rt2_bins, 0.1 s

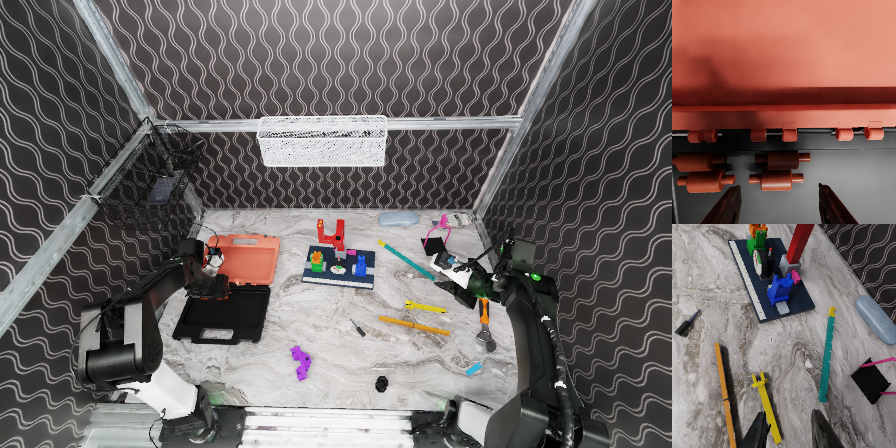R 298 -287 224, 52 54 -66, 84 -47 27, 29. L 346 360 57, 29 -2 -96, -2 -100 2, 52. Camera -82 -44 870, 66 4 -75, 3 -100 -3

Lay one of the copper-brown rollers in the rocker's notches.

0 128 128 128 128 128 128 178 128 128 128 129 128 128 115
